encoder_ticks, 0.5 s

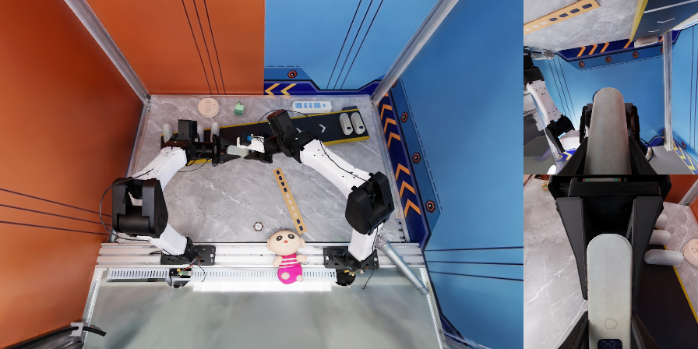R joints 37 116 94 -27 -38 -46, 356 90 170, 6 80 -59, 99 4 16, 34. L joints -2 102 64 -22 78 -111, 353 126 179, 7 -98 -18, 99 4 17, 34. Camera 5 33 853, 36 0 -93, 2 -100 0
2470,3368,3118,1744,1620,1530,34,2026,3214,2778,1799,2933,782,34

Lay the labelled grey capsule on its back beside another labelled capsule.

2438,3337,3077,1729,1605,1498,15,2025,3212,2776,1801,2938,774,52
